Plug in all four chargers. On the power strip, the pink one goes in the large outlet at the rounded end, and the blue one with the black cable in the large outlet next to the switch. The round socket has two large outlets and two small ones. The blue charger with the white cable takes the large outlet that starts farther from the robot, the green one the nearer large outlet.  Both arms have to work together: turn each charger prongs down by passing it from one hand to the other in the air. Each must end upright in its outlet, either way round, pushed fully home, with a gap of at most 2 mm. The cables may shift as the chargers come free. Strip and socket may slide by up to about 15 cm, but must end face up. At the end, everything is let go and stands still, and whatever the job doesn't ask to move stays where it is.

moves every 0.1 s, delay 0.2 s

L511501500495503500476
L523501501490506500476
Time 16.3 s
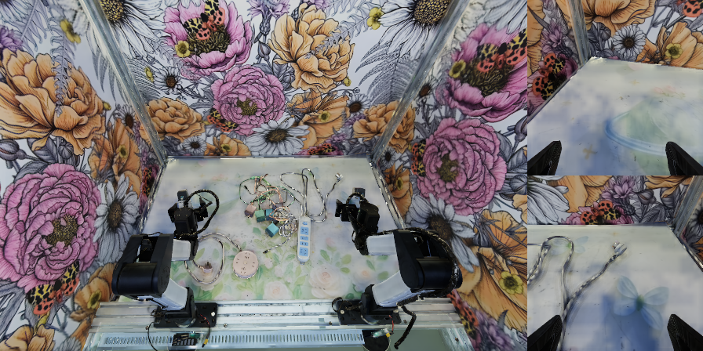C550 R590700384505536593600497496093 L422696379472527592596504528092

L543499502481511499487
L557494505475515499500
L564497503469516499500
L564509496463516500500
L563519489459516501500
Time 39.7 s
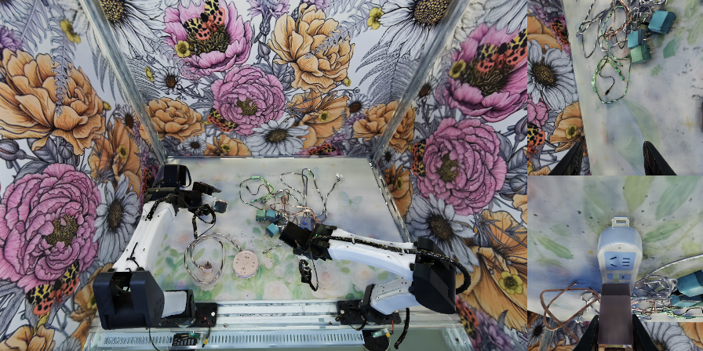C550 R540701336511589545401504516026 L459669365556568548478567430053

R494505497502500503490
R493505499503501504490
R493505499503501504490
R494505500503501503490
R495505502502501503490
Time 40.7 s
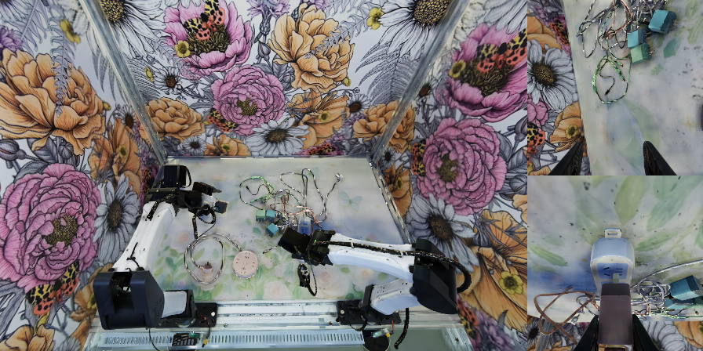C550 R538703334508588546401502515026 L459670365556568548478568430053

R498503501
R499504500
R500504500
R501503500
hold
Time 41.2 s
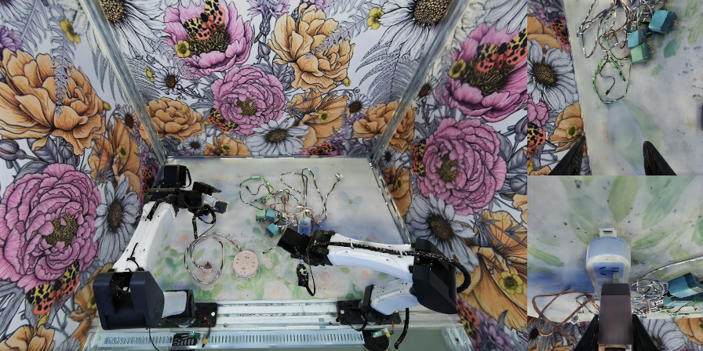C550 R538703334508588547401500516026 L459670365556568548478568430053

hold
hold
R500500500
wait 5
R500501500
R500503499499500499490
R500504499
R500504499499500498490
R500504499
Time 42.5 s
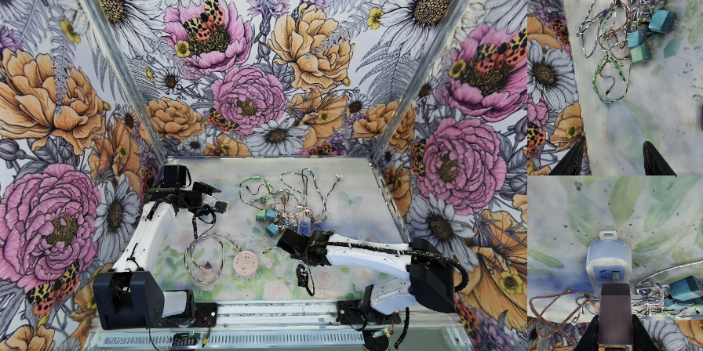C550 R538704334509588547401501516026 L459670365556568548478568430053

R500504499499500499490
R500502499
hold
hold
hold
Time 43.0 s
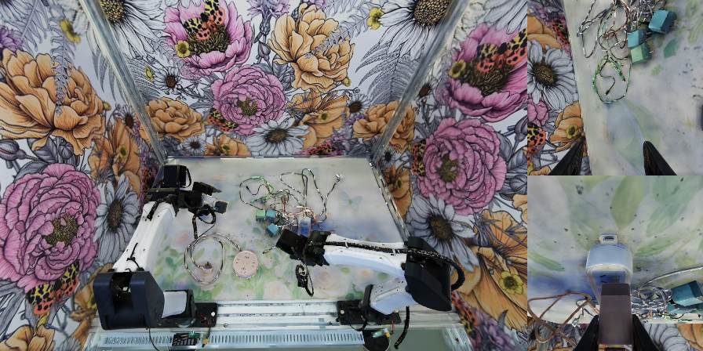C550 R538705334510588546401503516026 L459670365556568548478568430053

R500503500499499499507
R500505500
R501511496497499499500
R503515493495499499500
R503514492495499499500
R504516489493499499500
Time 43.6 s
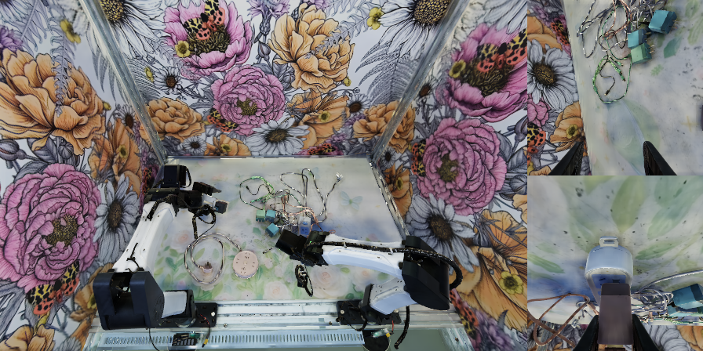C550 R538707335510588546401503516027 L459670365556568548478568430053

R505519487491499498500
R506521485490499497500
R507521484490499497500
R507522483489499497500
R508521482488499497500
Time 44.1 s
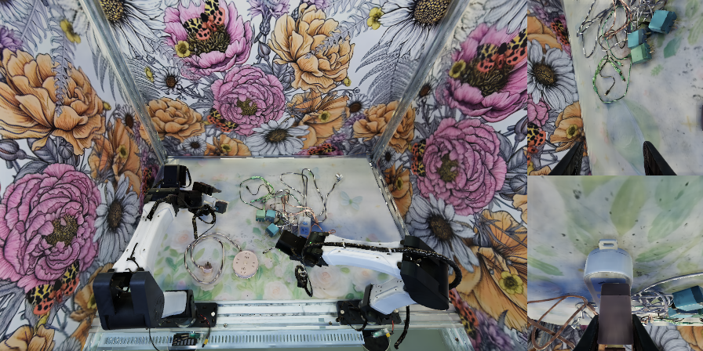C550 R538708334511588546401504516027 L459670365556568548478568430053

R509523480487499497500
R509524479486499497500
R509524479486499497500
R509523479486499497500
R509523479486499497500
R509523479486499497500
R509523479486499497500
R508523479486499497500
R508523479486498497500
R508523479486499497500
R509523479486499497500
R508523479486499497500
R508523479486498497500
R508523479486498497500
R505515486491499498508
R503507494496499499500
R502504497498500499500
R501501500500500500500
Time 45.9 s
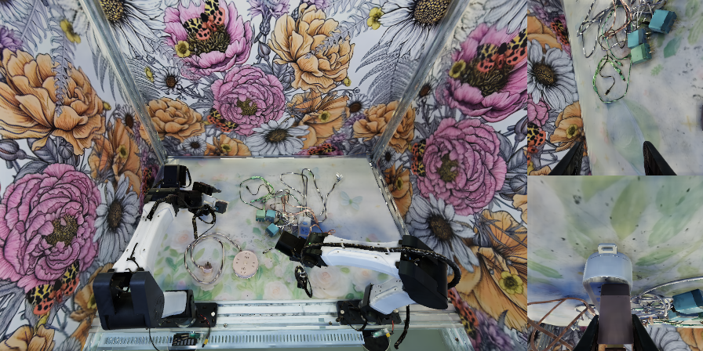C550 R538708334510588546401504516026 L459670365556568548478568430053

R500501499499500500518
R501501499499500500518
R501502499499500500510
hold
R501502499
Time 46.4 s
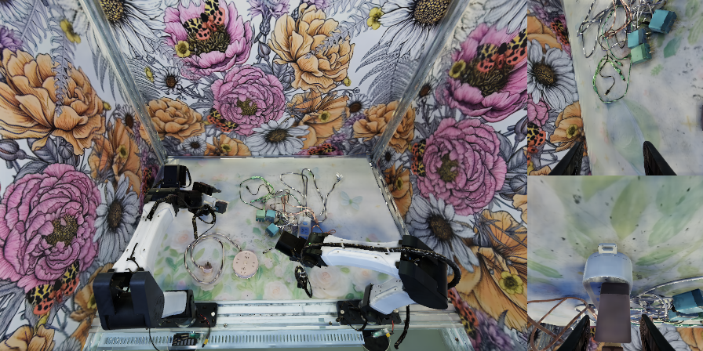C550 R538708334511588546401504516044 L459670365556568548478568430053

R501502499
R500496495
R499490491
R497479483
R494468477
R492459477501502503514
R495458479501504503514
R493467491502518509508
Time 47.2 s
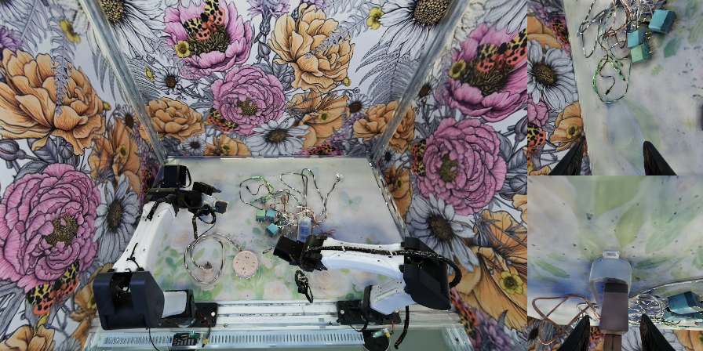C550 R535703328510589545401504513050 L459670365556568548478568430053

R489474502503532515500
R483484513504543521500
R479492519505549524500
R479497523505552526500
R477497525505554528500
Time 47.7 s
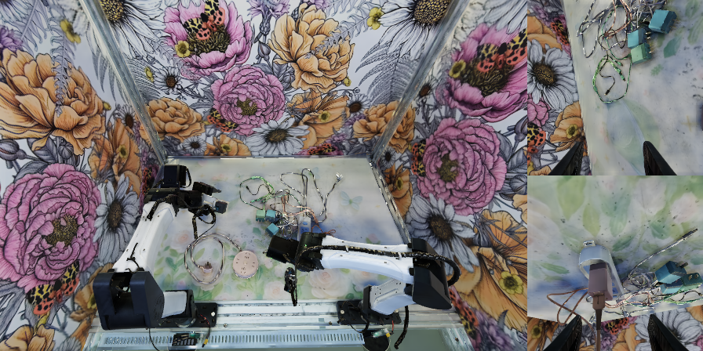C550 R529695328510589545411487545058 L459670365556568548478568430053

R473496526506554530500
R471495526506555531500
R470496525506555532500
R469496526506555533500
R469497525505555533500
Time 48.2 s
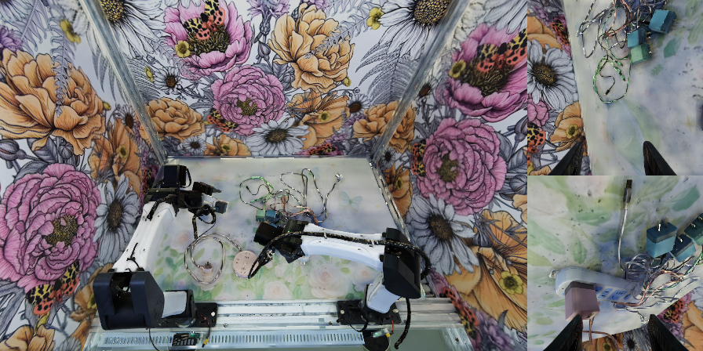C550 R522697337513589544463463585058 L459670365556568548478568430053

R468497526505555533500
R467497526505555533500
R468497526505555533500
R469497525505556533500
R470497525505556533500
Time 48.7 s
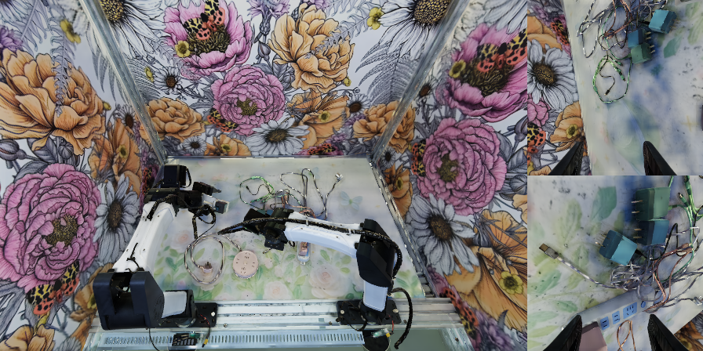C550 R511698347511589543534456583058 L459670365556568548478568430053

R470497525504556532500
R471497525503556532500
R479496518502541524500
R489496509501526516500
R495495502500513509500
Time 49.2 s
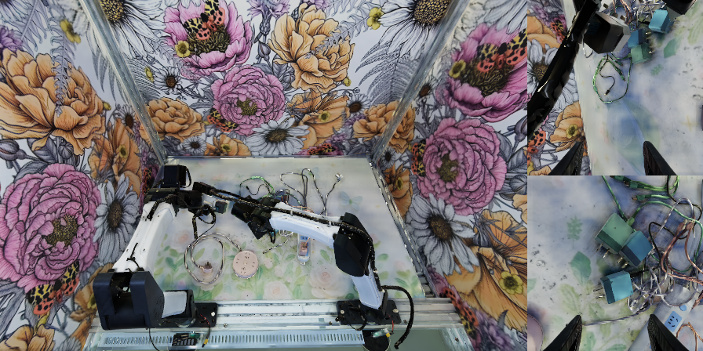C550 R501699357509590543588472540058 L459670365556568548478568430053

R495494502500507507500
R495494502500504506500
R494494502500503505500
R495493503500502504500
R495493503500501503500
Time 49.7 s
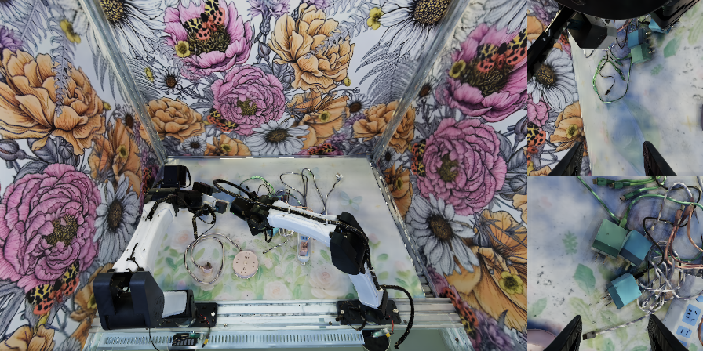C550 R500700356509590542593477530058 L459670365556568548478568430053

R498497502
hold
R501502500
R501502500
hold
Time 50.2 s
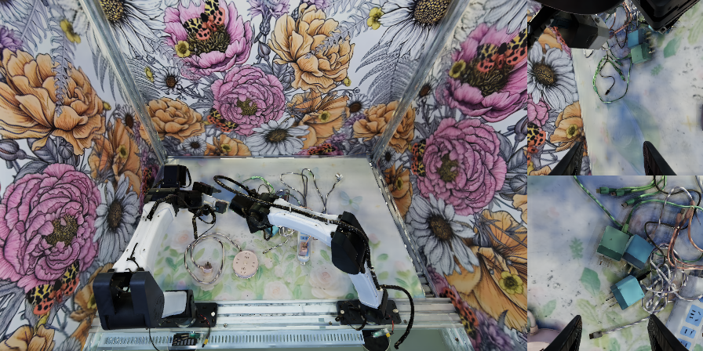C550 R499698357507591542594480529058 L459670365556568548478568430053

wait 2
R498506508501504502500 L493500501500498500500
R496510516501508504500 L486500503500496500500
R492518530502517509500 L474500505500492500500
R486523542503523513500 L464500507499488500500
R483526548503528516500 L473500505499491500500
R482527549504529518500 L487500502499496500500
R485516532503521514500 L497499501
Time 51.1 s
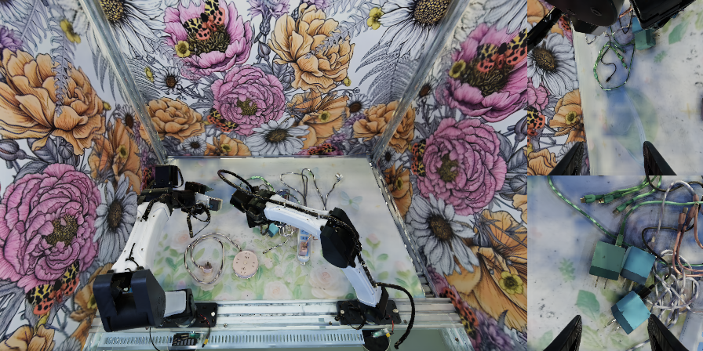C550 R498706368509591540599486510058 L449670367550568554485568428053

R489505515503512510500
R491496504502506507500
R491493501503503505500
R491492501503501504500 L499499502
R492492501503500504500 L499498502
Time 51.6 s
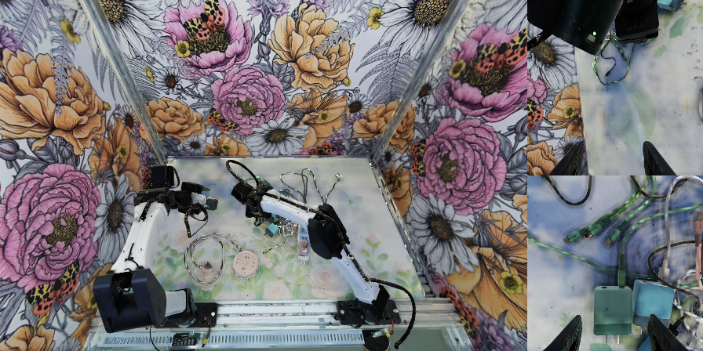C550 R497713376509592539599494491058 L449670367550569553485567427053

R492493501502500503500 L499498502
R494493500502500502500 L499497502
R495494499 L499498501
R498497499
R500498500
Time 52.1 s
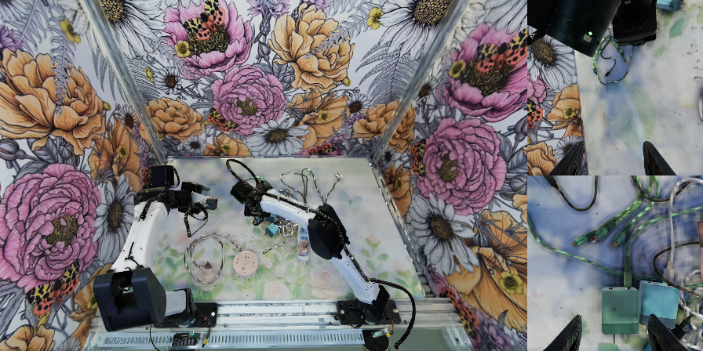C550 R495711377506591541599498490058 L449670367550569553485567427053

R502498501
R502498501
R502498501
R502498501
R501498501
R501498501
R501498501
R501498501
R501498501
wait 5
R499504491500500500510
R497507484500500500510
R496510479500501500506
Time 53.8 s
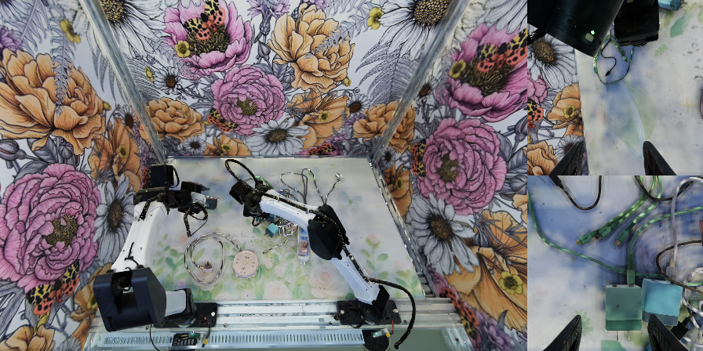C550 R494711377506591541599498490062 L448670367550569553485567427053

R494508482
R494509490
R498510497
R501509499
R501510499
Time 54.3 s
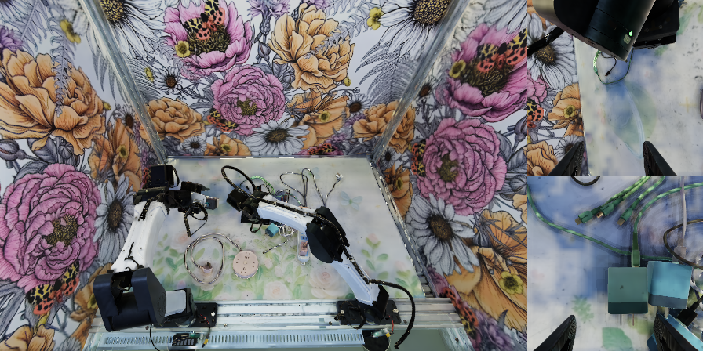C550 R493714371507591541599497490068 L448670367550569553485567427053

R501509500
R501509500
R501510499
R501510499
R501510499
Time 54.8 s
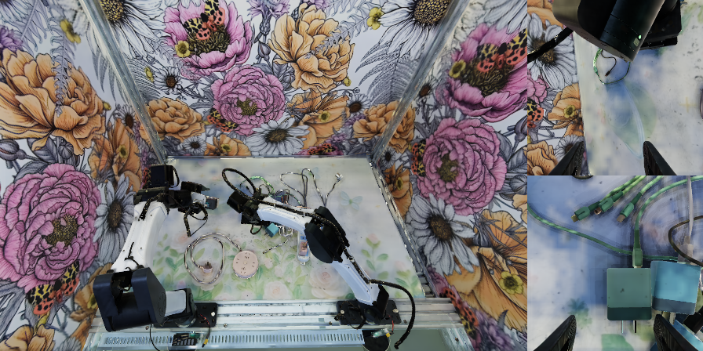C550 R493717371507591541599497490068 L448670367550569553485567427053

R502510499
R502509499
R502509499
R502508498
R502508498
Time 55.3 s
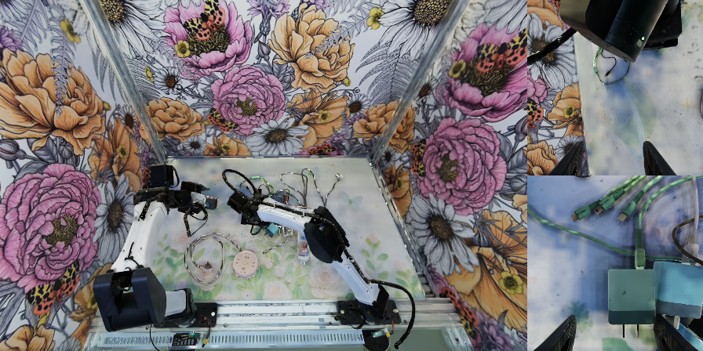C550 R493718371506591541599498490068 L448670367550569553485567427053

R502508498
R502508499
R502506499
R501503499
R501502499
hold
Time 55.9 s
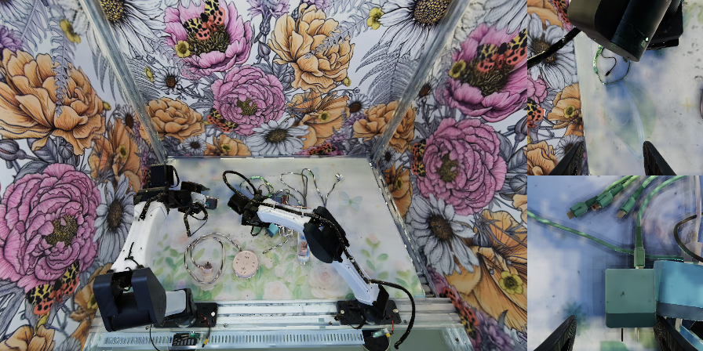C550 R493719371506591541599498489068 L448670367550569553485567427053

hold
hold
hold
R500499500500500500470
R500499500500500500470
R500499500500500500484
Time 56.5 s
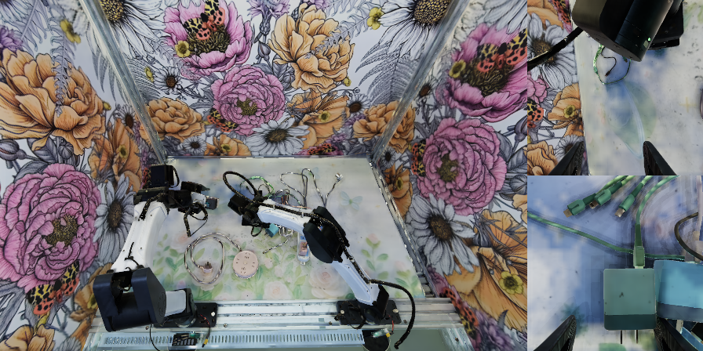C550 R493720371507591541599498489054 L448670367550569553485567427053

hold
hold
hold
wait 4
R500499504500500500509
R500500507500500500509
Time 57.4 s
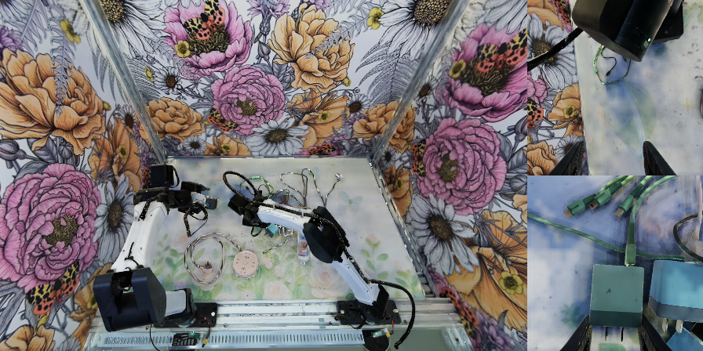C550 R493720371507591541599498489040 L448670367550569553485567427053

R500500507500499500506
R499500508
R500502511
R500503513
R501505512
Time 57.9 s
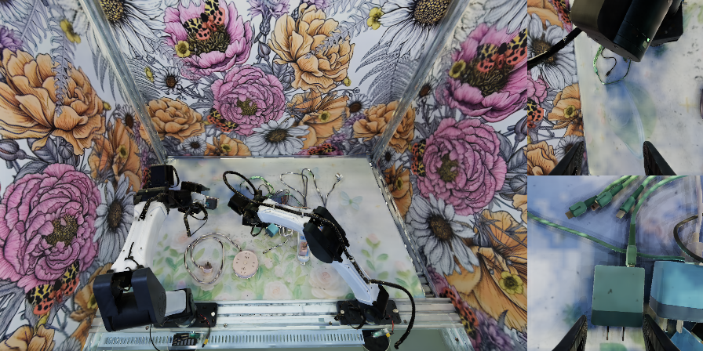C550 R493719372506591542599498489048 L448670367550569553485567427053

R502509509
R502513507
R501513506
R500513505
R500513505
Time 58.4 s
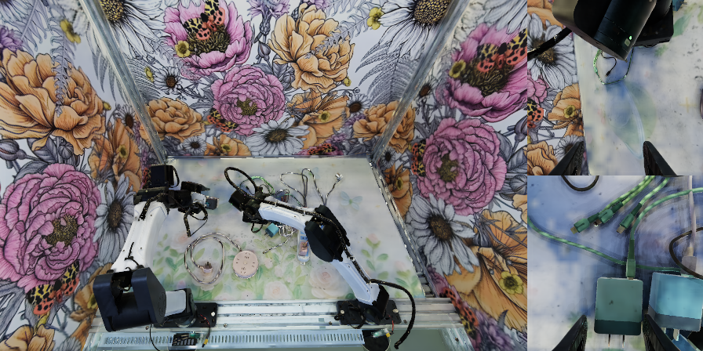C550 R493717374505590543599500489048 L448670367550569553485567427053

R500513504
R500514504498499498500
R501515503498499498500
R502514502498499498500
R502510501
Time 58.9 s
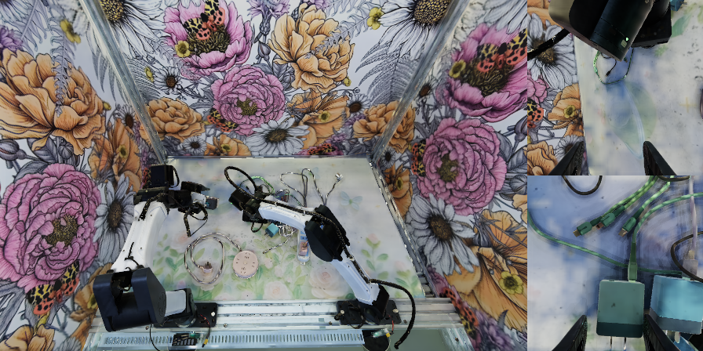C550 R493718375505590543599500489049 L448670367550569553485567427053

R500505500
R498501500
R497500499
R498500499
R498500500
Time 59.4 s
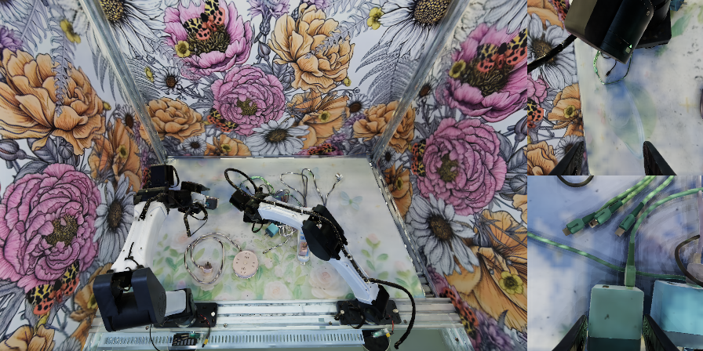C550 R494721375507591542599497490049 L448670367550569553485567427053

R498500500
hold
R499500500500500501460
R499500500500500500460
R499500500500500500460
R499500500500500500460
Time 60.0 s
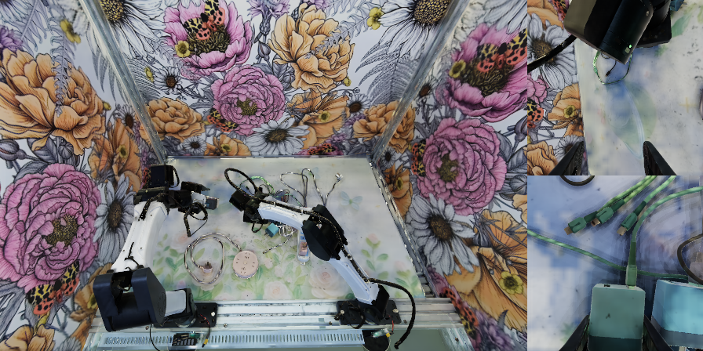C550 R493721375506591542600498490041 L448670367550569553485567427053

R500500500500500500460
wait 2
R500489498
R500478497
R502458492497496501490
R504443487494493502490
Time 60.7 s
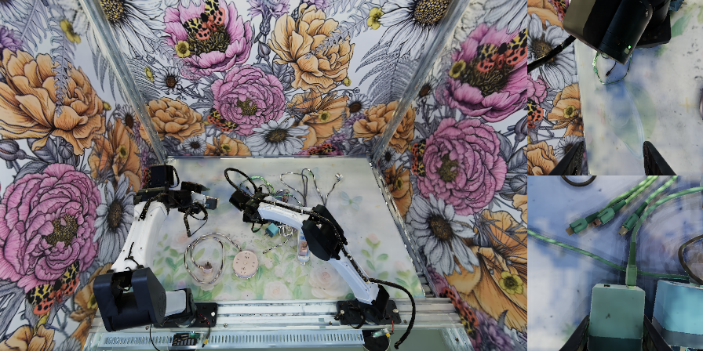C550 R493720376506591542600498490041 L448670367550569553485567427052

R510447481487483503490
R515450479482475506490
R519457478479469509490
R520466476478466511490
R518475471479463514490
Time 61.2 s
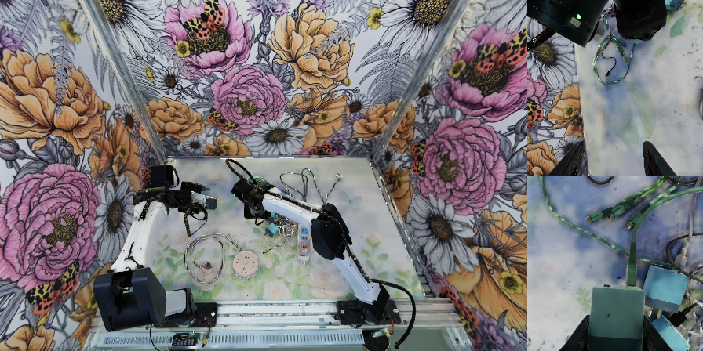C550 R495707372495596527600503508041 L448670367550569553485567427052

R515479466481461518490
R512477465484461523490 L511499495500504500500
R509472467486462527490 L521497490499508501500
R506468470491463532490 L540495480499515502500
R504468470495464535490 L556493471498521503500
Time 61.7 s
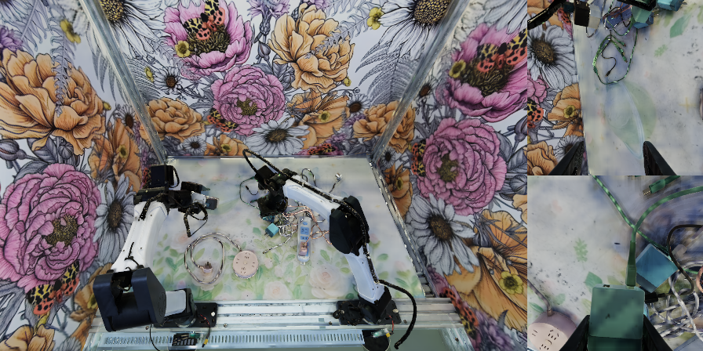C550 R504703366473596496587526542041 L450670367551569552484567428052

R505468469498466538490 L562491465497524503500
R502466471501468542490 L560490465497524504500
R500465473505470545490 L558488467497523505500
R500464473507473546490 L558487468498523505500
R500463474511476548490 L557493471497522506500
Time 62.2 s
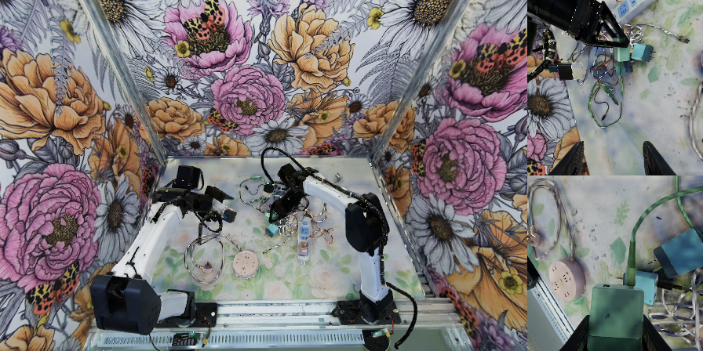C550 R510699359445580475553556564041 L475667354564570531460565436052

R500462474514479549490 L556500473497521507500
R502460475515481550490 L552518487497514507500
R502459477516483551490 L547532500498509506500
R499462482513487540490 L529526510500502505500
R497467486508492528490 L514517512502498503500
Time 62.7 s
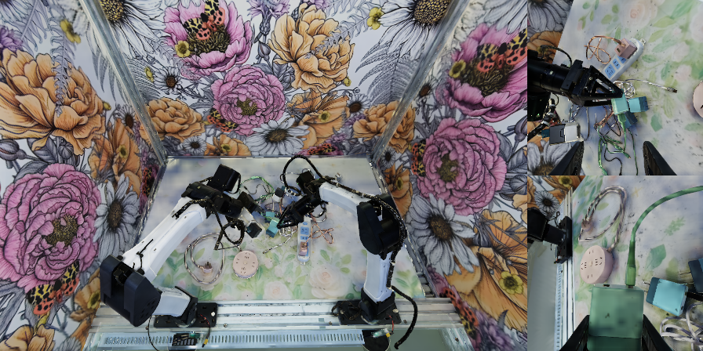C550 R514695352420550467507562578041 L500669343567574507439561449052

R496471489505495519490 L503506509502496502500
R497475489502497514490 L501502507502497502500
R498478489500498511490 L500501505501497502500
R499480489499498509490 L500502504501497502500
R499482491498499508490 L500501503
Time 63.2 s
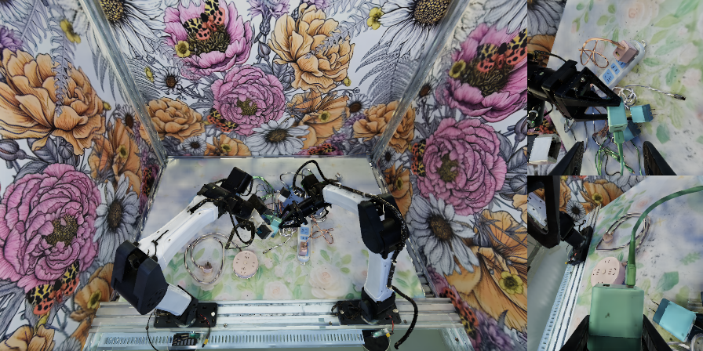C550 R514692351414538465491556583041 L503673346566575508438560449052

R499487493498499506490 L501501502
R500493495497500503490
R500498497
hold
hold
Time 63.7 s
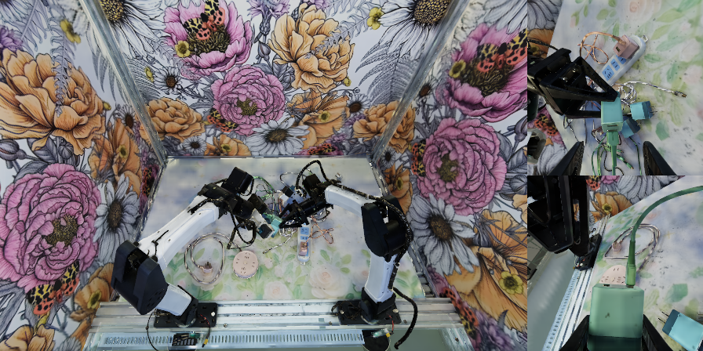C550 R513687349412532464486554583041 L503673347565576510438559448052

hold
hold
L507509503499499493500
L512516505499498488500
L513518505498497486500
L515510506499498488500
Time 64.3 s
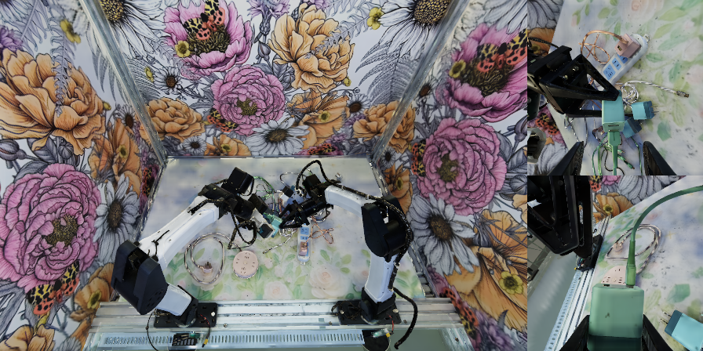C550 R513687349412531464486555582041 L504677347566574510440560447052

L517501508501500490500
L516500507501501493500
L513506504499501495500
L509505500499501496500
L508505499499501497500
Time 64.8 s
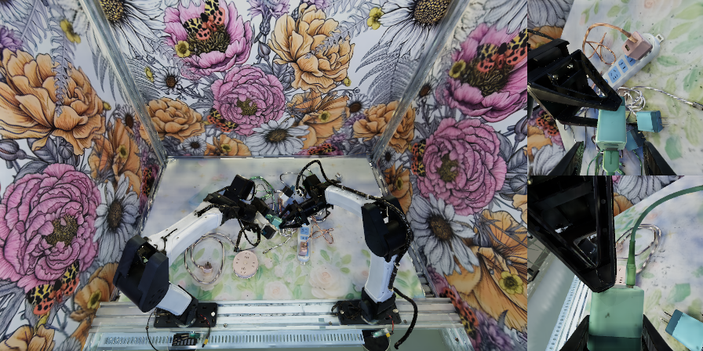C550 R513687349412531464487556582041 L508681350571569513447565446052

L508505498499502497500
L509507498498502498500
L507507498
L505506498498501499490
L505504498499501498490
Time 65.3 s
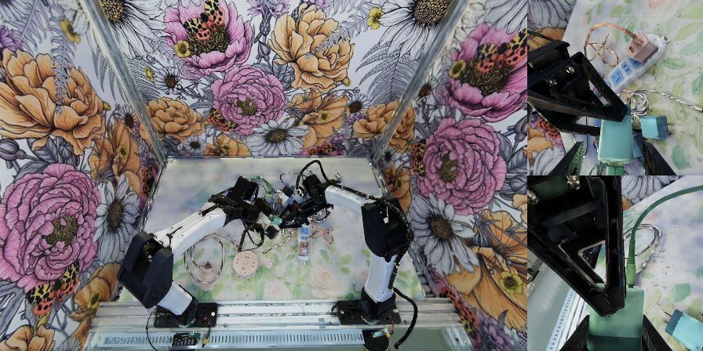C550 R513687349412531464487556582041 L511683351572568512447566446052

L504503498499501498492
L502504498
L501504498
L501504497
L501504497
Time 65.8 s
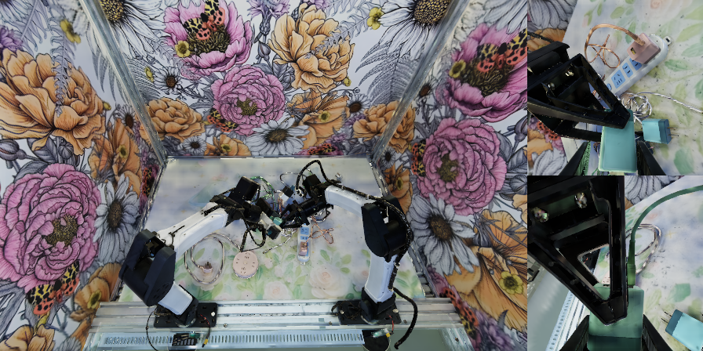C550 R513687349412531464487556582041 L512683351573567513448566446041

L500504497
L500503497498501499493
L501501498499501499493
hold
hold
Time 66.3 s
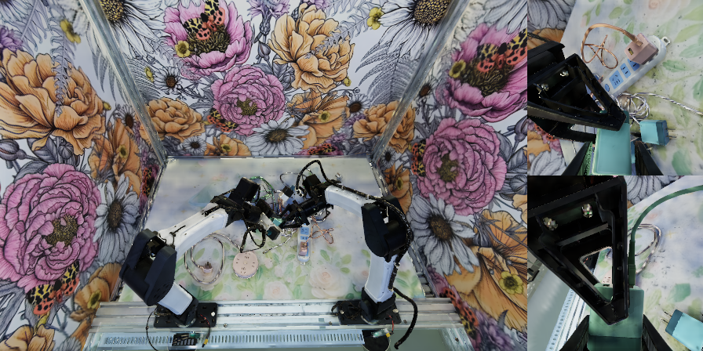C550 R513687349412532464487556582041 L512684350573567511448566446035

hold
hold
L499501500500500500466
L499501500500500500466
L500499501500500500475
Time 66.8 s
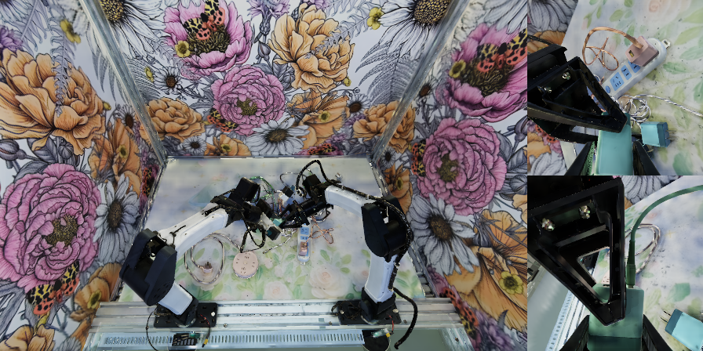C550 R514687349412532464487556582041 L512684350574567511448566446026

L500499500500500500475
L500499500500500500475
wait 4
R500499500500500501522
R500499500500500501522
R499499500500500501520
hold
hold
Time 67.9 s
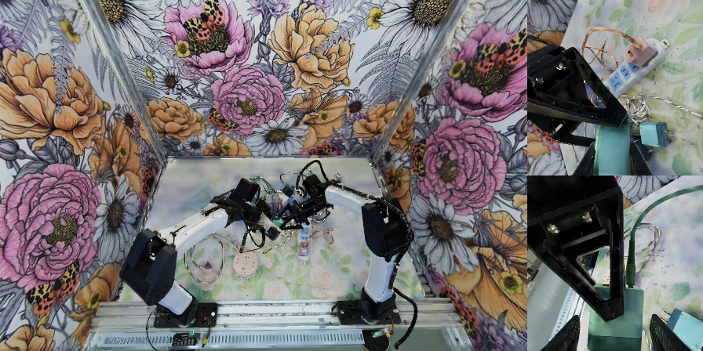C550 R514687349412532464487556582061 L512684350574567511448566446026

hold
R507497503 L494493498500499502490
R514494506 L488487496499497504490
R527489511 L479491488498490513490
R536486517 L473493484499484521490
R538490515498499499500 L467497480500478528490
R536495508496498497500 L464503479499475532490
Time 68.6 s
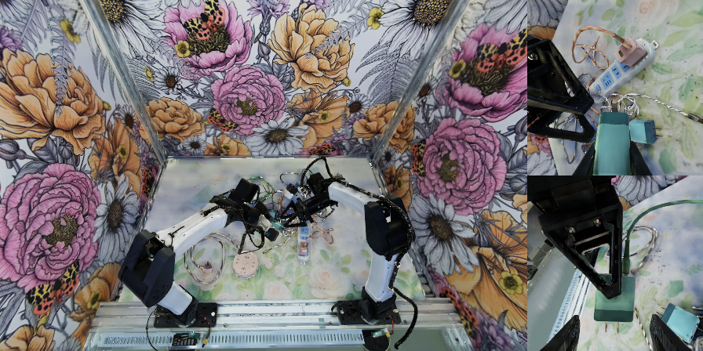C550 R520683353411532467487552585061 L508685346567574511445558440026

R533498509492500484500 L459508482498472535490
R533501516489503471500 L454509484498470536490
R529505523485508458500 L452508484499469537490
R526513525481513449500 L450509483499469538490
R524521524477523446500 L449512482499469539490
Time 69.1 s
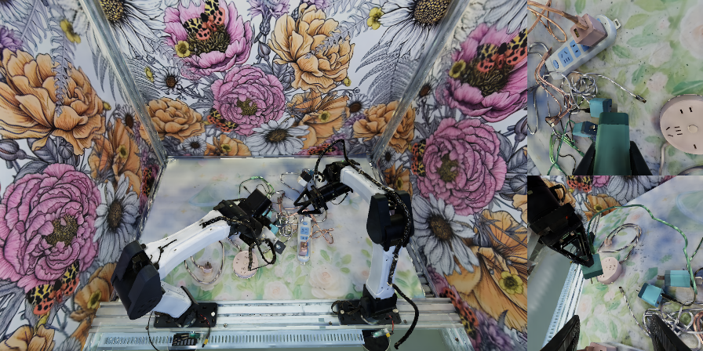C550 R531676363415545472499551586061 L500687335532593517445533424026

R524526524477531447500 L448512481499470540490
R523526523478538449500 L448509480499471540490
R524524527482542450500 L448506479500471539490
R524522530487547454500 L458517478501476533490
R525521530491551457500 L467529477502482528490
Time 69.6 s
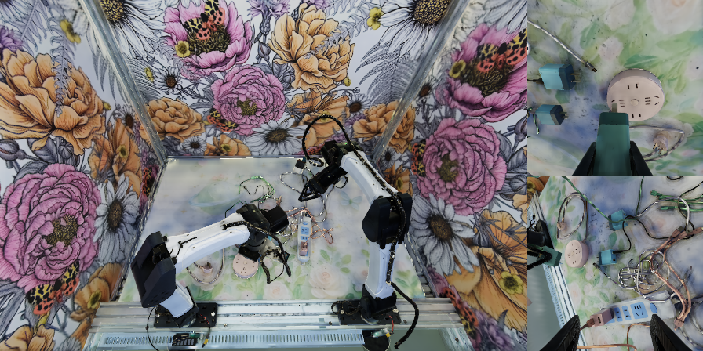C550 R537676373444581485554550568061 L489694326486598512464506407026

R526519529495554461500 L475523485503489520490
R526516533499556463500 L477513493503493515490
R526515535504557467500 L482500501504496509490
R526514536508558470500 L484496503504499508490
R526513535514558474500 L484496503504500508490
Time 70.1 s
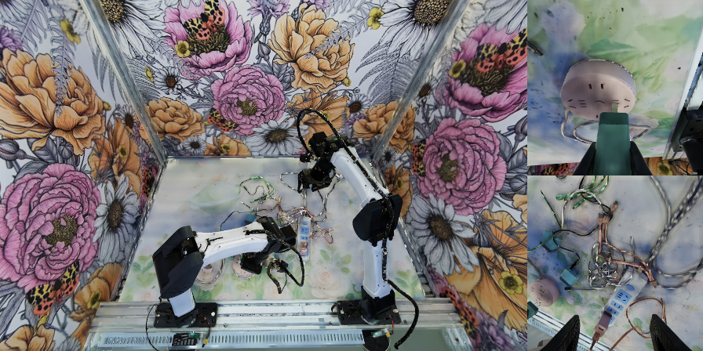C550 R541679383479598504596520519061 L485702319467594506478498402026

R524509538520558477500 L484496503503501508490
R523507540525557479500 L484497502502501508490
R523507541527557480500 L486497500501501506490
R519509533521542484500 L490498499500501505490
R516509526515528488500 L494498499
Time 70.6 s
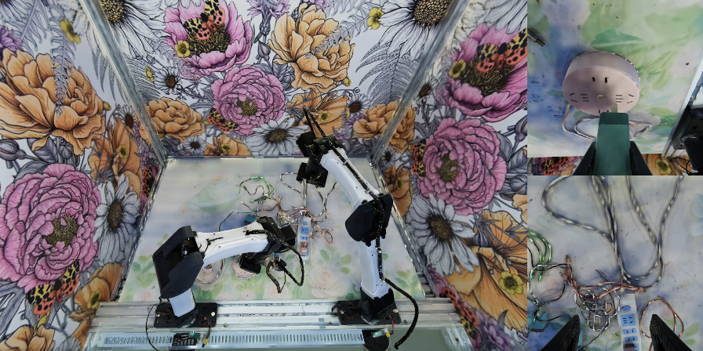C550 R546679391511597524591500458061 L482702320463592509478500402026

R512503520511516492500 L498498500
R510499516509509493500
R508500515507506493500
R507501514506504493500
R506501512505503494500
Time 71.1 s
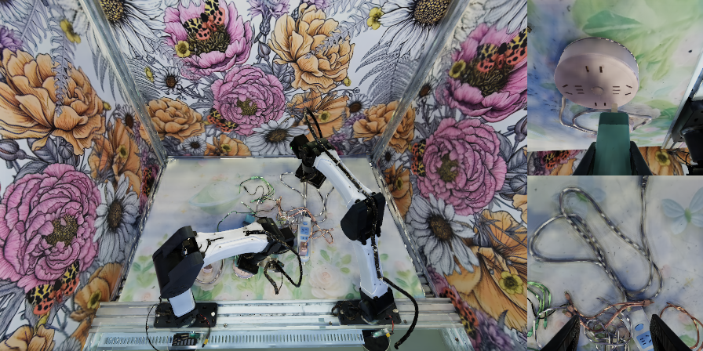C550 R549681395522593528580499439061 L481701320460591509478500402026

R505502507503502495500
R503501504502501497500
R501499502
hold
hold
